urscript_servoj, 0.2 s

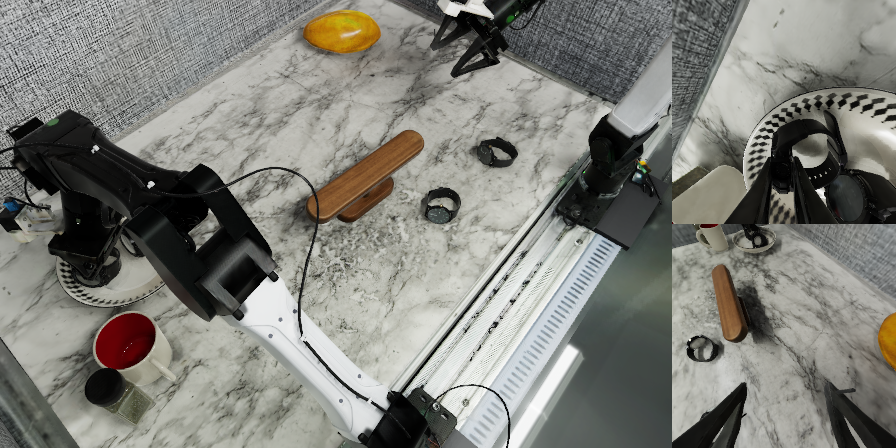R joints -14 86 61 -47 -48 -66, 329 -257 152, 38 66 -65, 86 -50 -1, 77. L joints 5 145 134 -74 -20 -31, 505 403 57, 7 35 -93, 61 -76 -24, 19. Camera -6 421 693, 37 -42 -83, -75 -66 0
servoj([-0.2390, 1.5053, 1.0599, -0.8157, -0.8330, -1.1446]) # right
rq_move(40) # right
servoj([0.0902, 2.5315, 2.3436, -1.2866, -0.3533, -0.5428]) # left
rq_move(203) # left

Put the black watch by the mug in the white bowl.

rq_move(43) # right
rq_move(216) # left
